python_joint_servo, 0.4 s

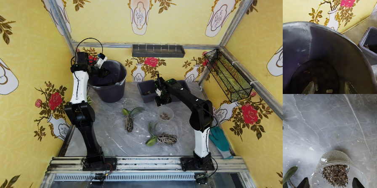R joints 30 118 109 -74 2 11, 374 -104 133, 13 2 -99, 31 -95 2, 55. L joints 11 118 130 -56 39 30, 524 295 323, 65 -52 -55, -61 -79 2, 40. Camera -141 67 857, 65 -2 -76, -1 -100 2
right.servo_j([0.519, 2.062, 1.896, -1.292, 0.037, 0.190])
right.gripper.move(0.055)
left.servo_j([0.186, 2.058, 2.265, -0.984, 0.687, 0.529])
left.gripper.move(0.040)

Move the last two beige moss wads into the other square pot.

right.servo_j([0.504, 1.966, 1.749, -1.313, 0.005, 0.165])
